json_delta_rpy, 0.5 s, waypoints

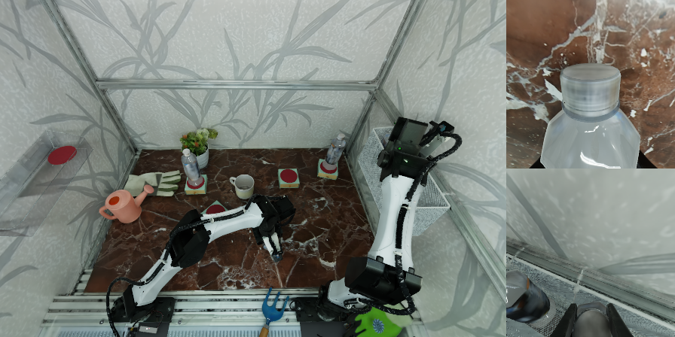R 318 -550 410, 36 -83 -42, -92 -40 0, 29. L 239 -121 26, 3 -9 -100, -31 95 -9, 53. Camera -114 -55 896, 63 -1 -77, 0 -100 1

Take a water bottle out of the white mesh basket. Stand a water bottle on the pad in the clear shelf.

{"right": {"position": {"x": -21.9, "y": 50.7, "z": 132.0}, "rotation": {"roll": -15.6, "pitch": -5.9, "yaw": 0.3}, "grip": 0.00}, "left": {"position": {"x": 54.6, "y": 26.1, "z": 84.4}, "rotation": {"roll": -3.7, "pitch": -14.2, "yaw": 20.5}, "grip": 0.13}}
